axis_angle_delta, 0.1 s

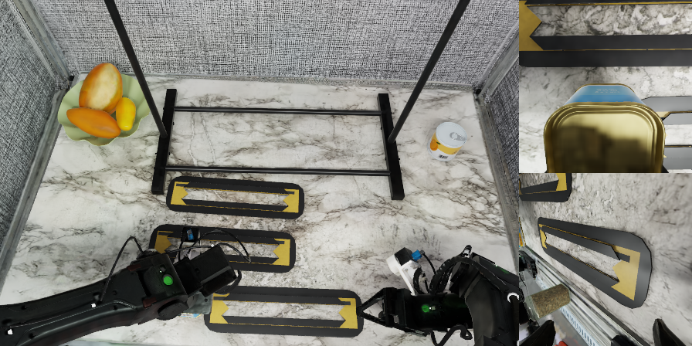R 123 -249 71, 9 71 -70, -1 -70 -72, 76. L 165 105 70, 27 1 -96, -6 -100 -3, 54. Camera -42 -30 893, 50 0 -87, 1 -100 0

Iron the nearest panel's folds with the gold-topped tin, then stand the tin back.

right position: -0.7 -0.3 0.8; rotation: -0.52 0.23 0.82 2.4; gripper: 7.6
left position: 0.2 3.0 0.3; rotation: -0.79 0.59 0.18 1.4; gripper: 4.3
